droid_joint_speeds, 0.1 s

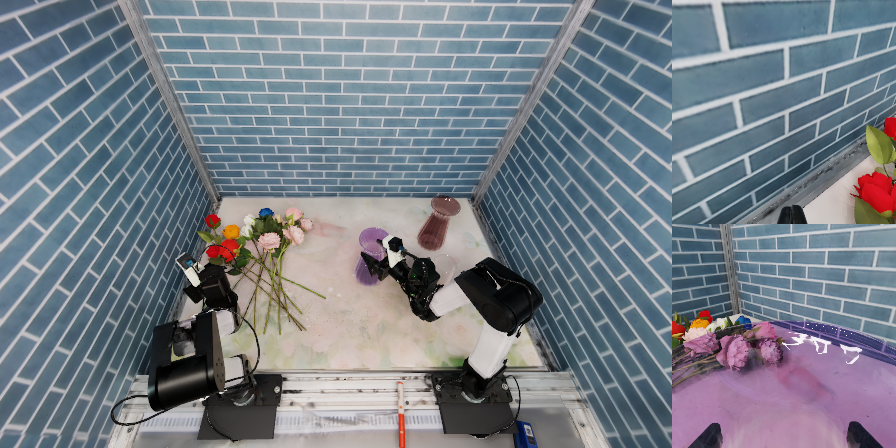R joints 31 104 27 77 -11 0, 362 -59 163, 76 66 0, 66 -76 0, 69. L joints 16 75 13 50 -36 -7, 288 493 156, 60 78 -17, 80 -61 1, 0. Camera -145 73 876, 65 -2 -76, -1 -100 1

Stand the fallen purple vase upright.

[0.02, -0.01, 0.00, -0.09, 0.05, 0.00, 0.29, 0.00, 0.00, 0.00, 0.00, 0.00, 0.00, 1.00]
